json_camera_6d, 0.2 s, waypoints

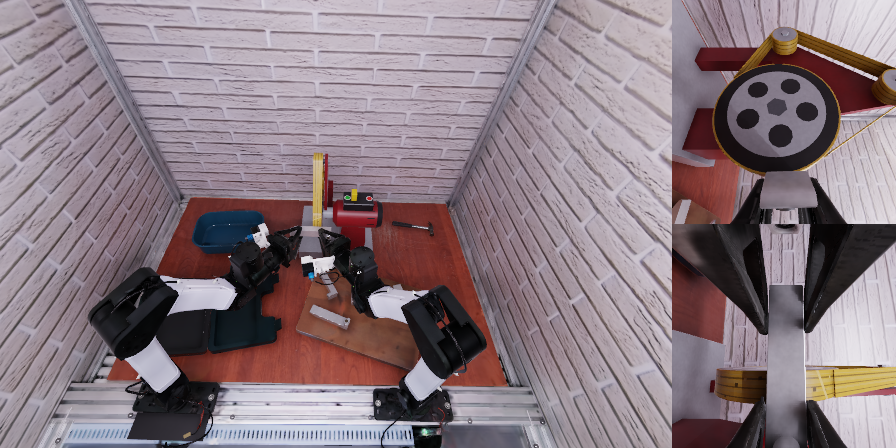R -38 35 849, -58 -62 52, 4 -66 -75, 27. L -111 28 851, 59 -60 54, 3 -65 -76, 27. Camera 887, 3 -65 -76
{"right": {"position": [-0.038, 0.035, 0.849], "rotation": [-0.812, 0.417, -0.409, 0.036, -0.663, -0.748], "gripper": 0.027}, "left": {"position": [-0.111, 0.028, 0.851], "rotation": [-0.803, -0.469, 0.368, 0.033, -0.652, -0.758], "gripper": 0.027}}

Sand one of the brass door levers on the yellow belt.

{"right": {"position": [-0.020, 0.032, 0.848], "rotation": [-0.828, 0.410, -0.382, 0.038, -0.639, -0.768], "gripper": 0.000}, "left": {"position": [-0.095, 0.027, 0.848], "rotation": [-0.793, -0.480, 0.375, 0.029, -0.645, -0.764], "gripper": 0.025}}
